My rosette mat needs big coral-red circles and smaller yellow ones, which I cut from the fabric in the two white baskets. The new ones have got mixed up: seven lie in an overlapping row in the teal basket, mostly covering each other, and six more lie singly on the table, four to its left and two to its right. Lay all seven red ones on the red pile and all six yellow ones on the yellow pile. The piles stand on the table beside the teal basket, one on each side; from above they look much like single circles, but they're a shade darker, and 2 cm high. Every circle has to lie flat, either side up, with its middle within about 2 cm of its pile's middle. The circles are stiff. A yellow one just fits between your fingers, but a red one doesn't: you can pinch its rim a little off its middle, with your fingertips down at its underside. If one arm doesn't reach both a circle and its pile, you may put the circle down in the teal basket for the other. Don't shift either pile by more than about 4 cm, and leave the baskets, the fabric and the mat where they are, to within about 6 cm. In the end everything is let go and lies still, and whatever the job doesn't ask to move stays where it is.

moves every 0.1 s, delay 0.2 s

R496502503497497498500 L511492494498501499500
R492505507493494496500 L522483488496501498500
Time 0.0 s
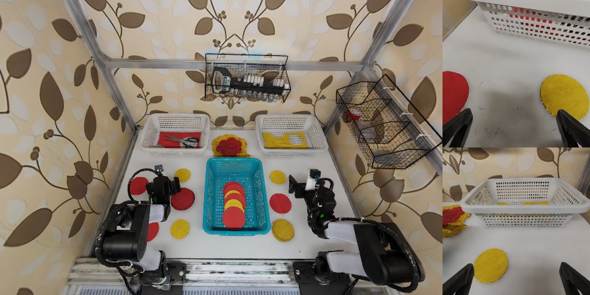C552 R590694368496522597600501503093 L434710371479555581597501525093

R489506510491491495500 L530475483495501498500
R487504512491490494500 L529472481493500497500
R488506509489489494500 L526477479490498497500
R488509507488489493500 L524482476487498498500
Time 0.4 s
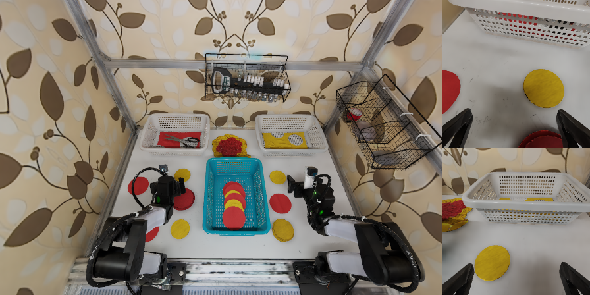C552 R588695370492528596600499508093 L442704368484557581598499520093

R489510506487489493500 L525486473485498498500
R490509506487488493500 L525487472484498499500
R490510505487488493500 L524486471484497499500
R491512504487488493500 L524486471483497499500
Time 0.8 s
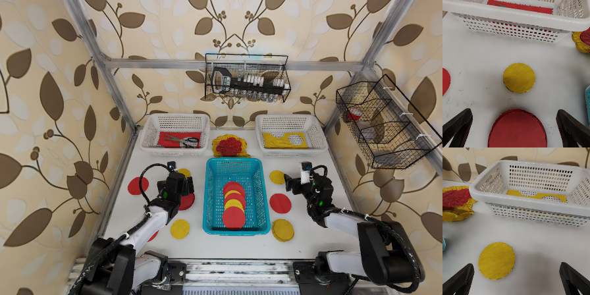C552 R585696374485538591598494518093 L454696362490564577599497515093

R490514503486488493500 L524486470483497499500
R490513503486488493500 L524487470484498500500
R491511503486489493500 L525491470483498500500
R491510502487489493500 L525496470481498501500
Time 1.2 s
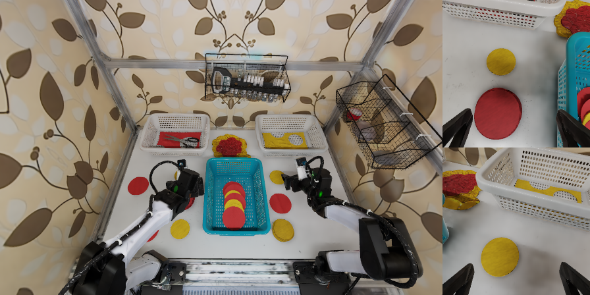C552 R582698376478549584595491529093 L466690356495573568599495512093

R491511501486488493500 L525496471481498501500
R491512500486488494500 L527497470481498501500
R490512500486488494500 L529499469481499500500
R491511499486488494500 L529501469481500500500
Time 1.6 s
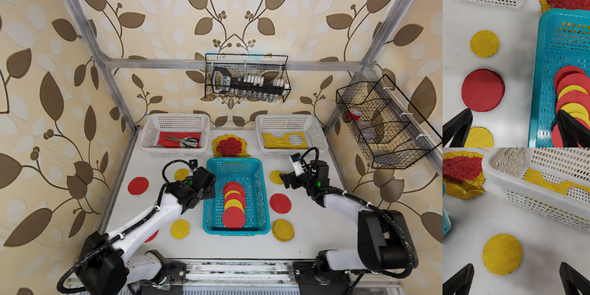C552 R580700378474560576591489540093 L478686349498583556599496509093

R490511499486488494500 L529504468481500500500
R491510500486488494500 L530505469481500501500
R491511499486488494500 L531507469482500501500
R490512498485488494500 L529511470482499501500
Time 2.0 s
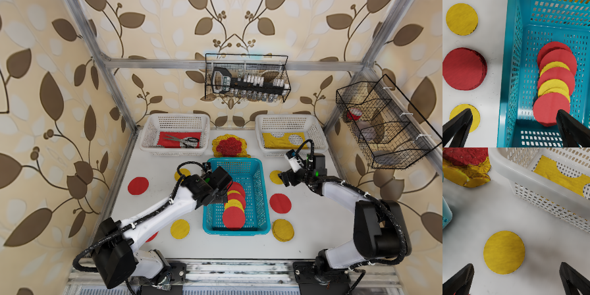C552 R578702380472568567587488548093 L489686342501590543600496506093

R489513496485487494500 L527515469482499501500
R488513495485487494500 L527517470482499501500
R488514494485487494500 L525522471483500501500
R489515494485487495500 L523526473484500501500
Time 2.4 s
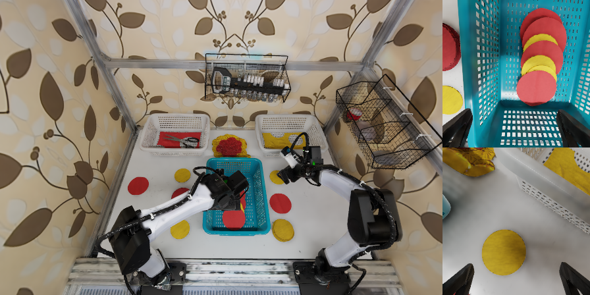C552 R577705383471578555580489558093 L502690333503596526600496503093

R490516493485487495500 L521528474485500501500
R492512492488490496500 L514519482490499500500
R492512490489491497500 L511520488493498500500
R493511490490492497500 L507520492495498500500
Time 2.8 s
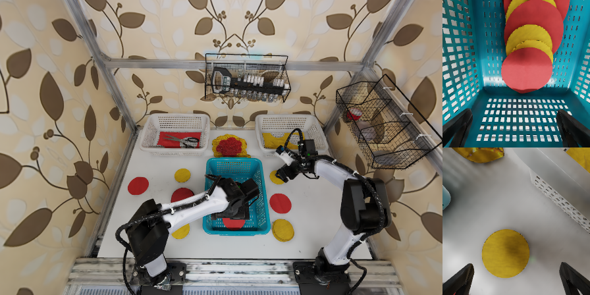C552 R575708385471586542574492567093 L510698325503599511600497501093

R494511493490493497500 L504526492494499502500
R494511493491493498500 L500528491494499504500
R495510493492494498500 L500524492495499504500
R495508492493495498500 L499519493496499503500
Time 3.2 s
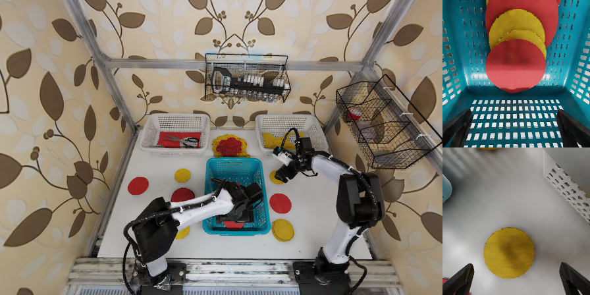C552 R574711384471589534569495572093 L514704323506600507600494502093

R495506493493495498500 L498515494496499503500
R495507494495496499500 L496514495497499503500
R496509495496497499500 L494515496497499504500
R497511494496498499500 L493516496497499504500
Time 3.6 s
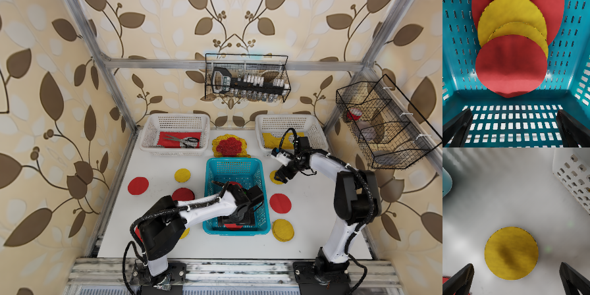C552 R574713384471591530566497575093 L516708322506600505600494502093

R497513494496498500500 L493516497497499504500
R497512494496498500500 L493513496498499504500
R497510494497498500500 L492509496498499504500
R497508493497499500500 L492507496498499504500
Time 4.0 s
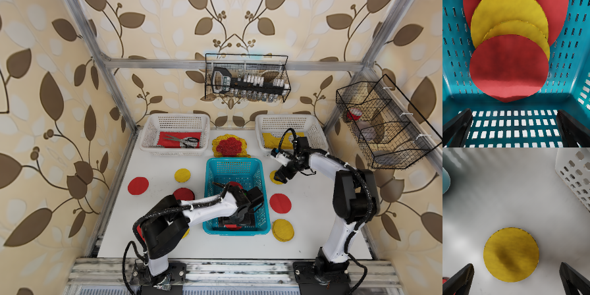C552 R574714384471591529566497575093 L517711322506600505600494502093

R497508493496499500500 L491506496498499505500
R497507492496499500500 L491506496498499505500
R497507493496499500500 L491506495497499505500
R497507493496499500500 L491506496498499505500
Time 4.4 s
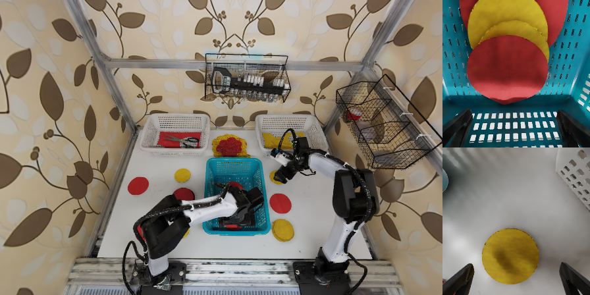C552 R573714384471591529566497575093 L517712322507600505600493502093

R498506493497499500500 L492504496498499504500
R499504494 L494502497
R500501496 L496500499
hold
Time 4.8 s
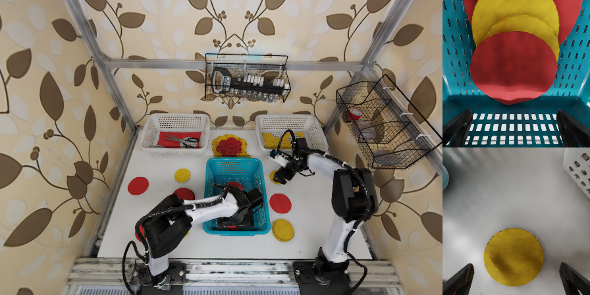C552 R573716383471592527565498576093 L515713321504600503600496503093

hold
hold
hold
hold
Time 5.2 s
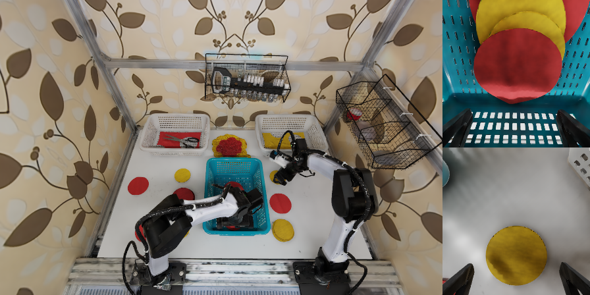C552 R573717382471592526565499576093 L514713321502600503600498503093

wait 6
R499503501 L502506502501502501500
R499507501 L502511503501503501500
R499509502 L503515505502504502500
R498508503 L503514505501504501500
R498510504 L504511505502503500500
R498512503 L504509504
R499514502 L503509504
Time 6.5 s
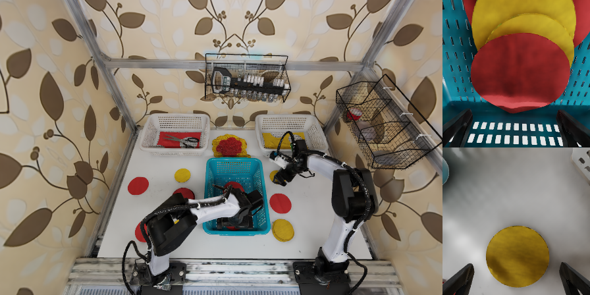C552 R573718382471592526565499576093 L514717322500600503600500502093

R499514501 L503509503
R499513502 L503509503
R499512502 L503508503
R499511503 L503507503
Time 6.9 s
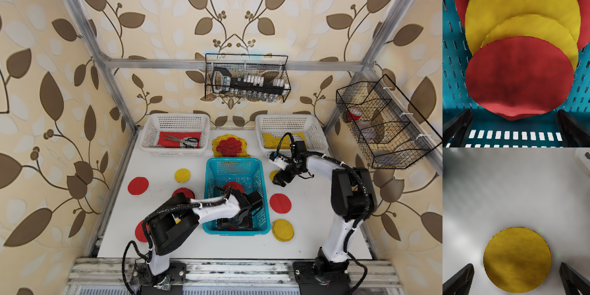C552 R573720382471592526565499576093 L514719322500600504600500501093

R499509502 L503505503
R499508502 L503503502
R499507502 L503502502
R499507502 L502502502
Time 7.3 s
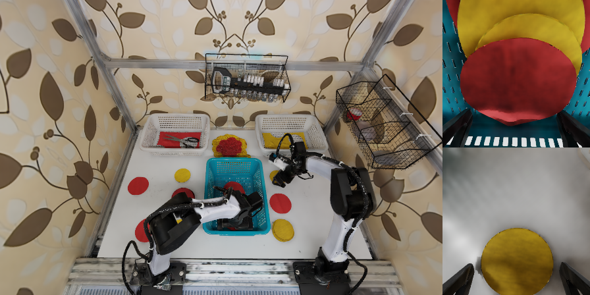C552 R573721382471592527565499576093 L515721322500600504600500501093

R499507501 L502502502
R499505501 L502502501
R499503501
R499502500
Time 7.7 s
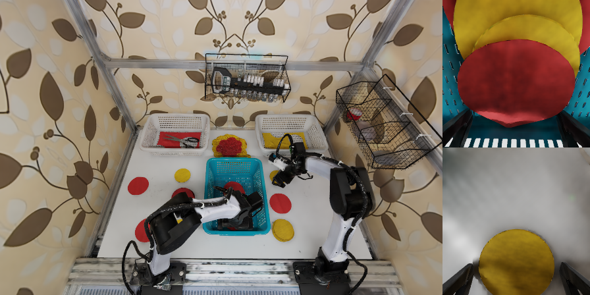C552 R573722383471592527565499576093 L515721323500600505600500500093

R499502499
R500502499
R500502499
R500503499 L500500500499500500495
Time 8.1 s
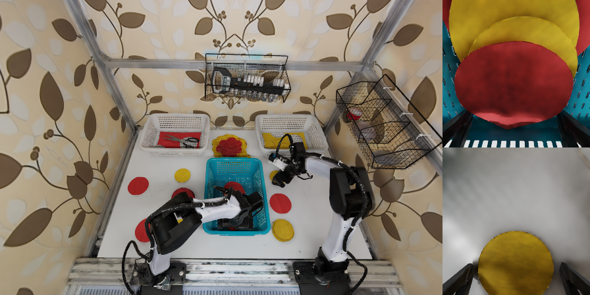C552 R572722383470592527565498576093 L515721323501600505600499499093

R500504499 L500500500499500500495
R500504499 L500500500500500500494
R500504499 L500500499499500501494
R500504499 L500500499499500501495
R500504499 L499500500499500501495
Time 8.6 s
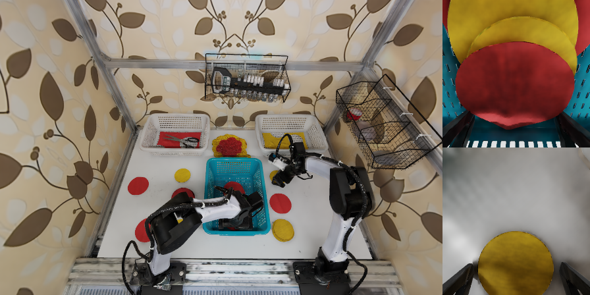C552 R572722383470592527565498576093 L515721323501600505600499499088

R500504499 L500500500500500500507
R500504499 L500500500
R500504499
R500504499
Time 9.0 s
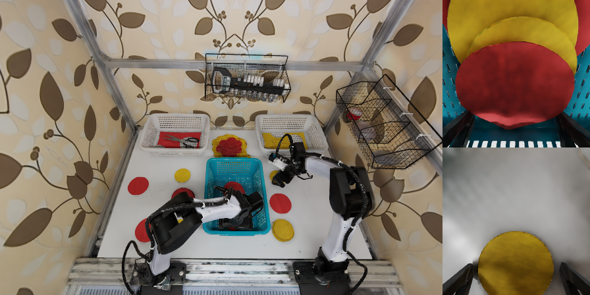C552 R572722383470592527565498576093 L515721323501600505600499499088

R500504499499500500495 L499498499
R500504499499500500495 L499496499
R500504498499500499494 L500493498
R501504498498500499494 L499491498
R501504498498500499494 L499489498
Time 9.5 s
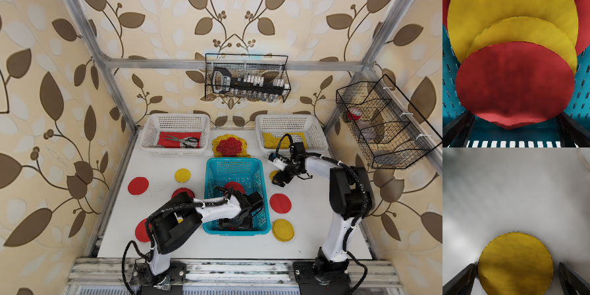C552 R572722383470591527565498576088 L515721323501600505600499499088

R501504497498500499494 L500487498
R502504497498500499494 L502487499
R502504497498500499494 L503487501
R502504497498500499495 L504488502501500497500
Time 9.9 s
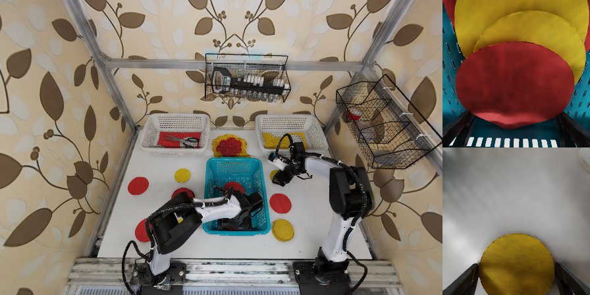C552 R572722383470591528565498576081 L514721322498600503600502499088

R502504497498501499495 L505488503502500497500
R502504497498501499507 L506488503502500497500
R502504497 L506489502502500496500
R502504497 L505490503502499497500
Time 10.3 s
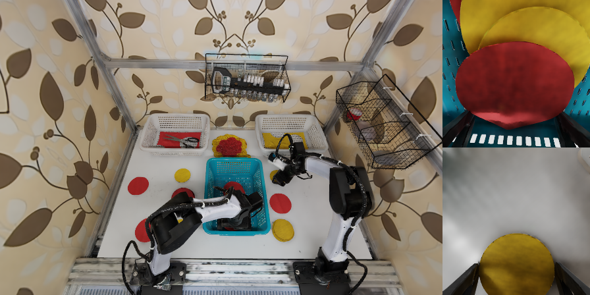C552 R572722384470591528565498576081 L513720322497600503600503499088

R502504497 L504492502501499497500
R502504497 L503494501
R502504497 L502497500
R502504497
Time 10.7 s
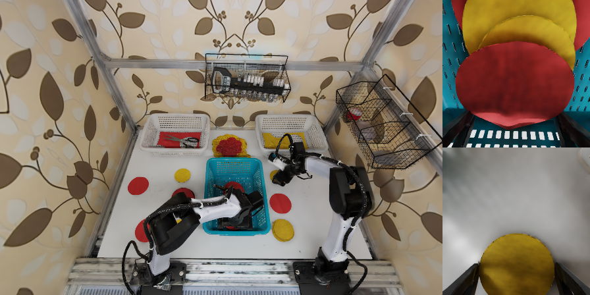C552 R572722384470591528565498576081 L515718322499600504600501499088

R502504497
R502504497
R502504497
R502498497 L500494498
R502492497 L500487497
R501479489499502499500 L496465498
R501466480500504499500 L493447498499501500500
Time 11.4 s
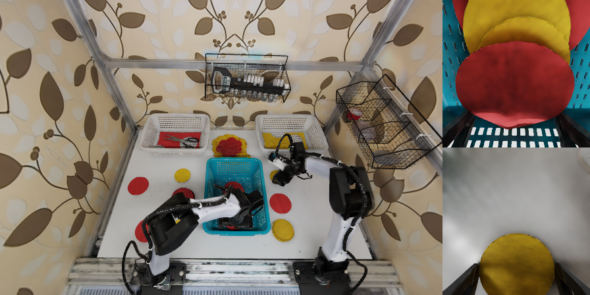C552 R572722384470591527565498576081 L515717322500600504600500500088

R501462470501506500500 L484444502
R502458467503507500500 L476451503497501502500
R502459472506507501500 L467463504495502504500
R503466473506508501500 L461473506494502505500
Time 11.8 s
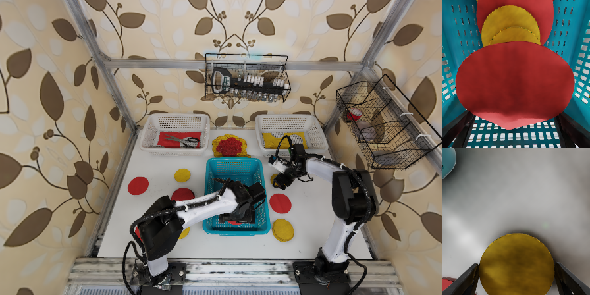C552 R571719375471593523566502575081 L516701323505600506600495500088

R502473470506509500500 L459476507494503504500
R502476468505509500500 L459476508494504503500
R502477469506509500500 L458479509495505502500
R503477471507510501500 L458483509495505502500
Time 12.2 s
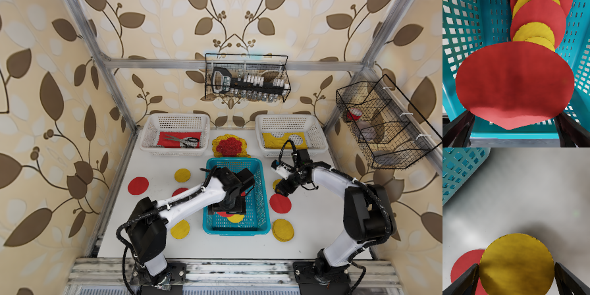C552 R571714364473593525570502571081 L505691327503600503600497502088

R503479470506510501500 L457487508495506502500
R502480469506510501500 L456492509494506502500
R502481470506510501500 L456495510495506501500
R502483468505511501500 L456498510495506501500
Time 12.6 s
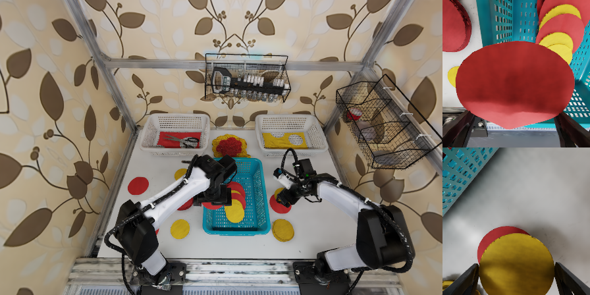C552 R571711351475593527574501567081 L492685332502600499600498502088

R502484468505511501500 L457503509495507500500
R501485468504511500500 L457509508495507500500
R501486468504511500500 L457514507494507501500
R501489470503511500500 L461522507494507501500
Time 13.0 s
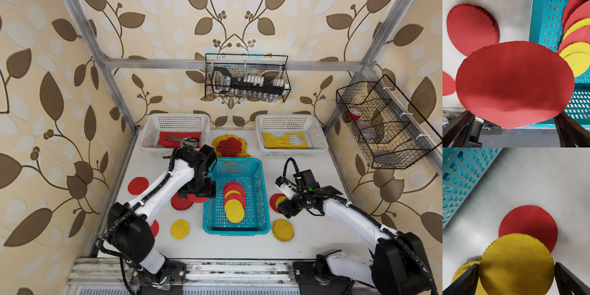C552 R570708341476593530578500563081 L479683336502600497600498502088

R501492470503511500500 L465528509494507500500
R501493472503511501500 L468534510495507500500
R501497476503511501500 L474541513495506500500
R502499480503511501500 L480547514495506500500
